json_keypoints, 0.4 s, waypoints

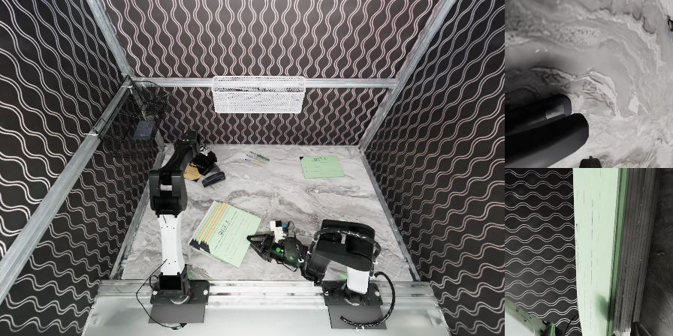R 163 54 79, 42 89 -18, -8 -16 -98, 48. L 511 219 83, 23 -52 -82, 37 -74 57, 0. Camera -118 53 879, 63 0 -78, 0 -100 0
{"right": {"points": [112.7, -52.8, 100.8, 166.0, 59.4, 112.3, 160.5, 48.2, 45.4]}, "left": {"points": [483.6, 281.4, 182.4, 514.8, 212.0, 89.1, 507.5, 226.7, 77.8]}}

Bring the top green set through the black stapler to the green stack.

{"right": {"points": [113.1, -53.8, 96.2, 166.1, 58.9, 103.6, 159.9, 45.7, 37.1]}, "left": {"points": [484.0, 281.7, 182.4, 514.8, 212.0, 89.2, 507.5, 226.7, 77.9]}}
